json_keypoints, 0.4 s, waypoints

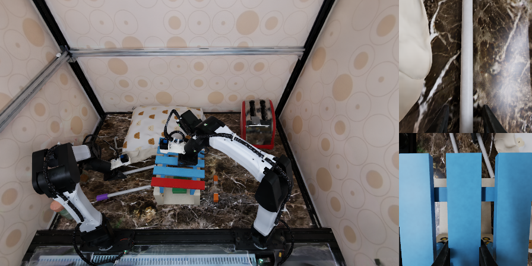R 242 15 223, 0 48 -88, 100 -2 -1, 32. L 303 321 16, 15 -53 -83, -96 -28 1, 40. Camera -151 -56 866, 64 -1 -76, -1 -100 0
{"right": {"points": [242.4, -43.2, 327.9, 216.5, 15.4, 223.2, 268.4, 14.3, 222.6]}, "left": {"points": [285.1, 385.2, 116.1, 274.3, 312.7, 16.5, 331.4, 329.6, 15.8]}}

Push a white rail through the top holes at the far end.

{"right": {"points": [240.7, -24.0, 306.8, 221.2, 22.3, 195.9, 262.6, 21.0, 195.8]}, "left": {"points": [285.1, 385.7, 116.1, 274.5, 313.3, 16.4, 331.6, 330.3, 15.8]}}
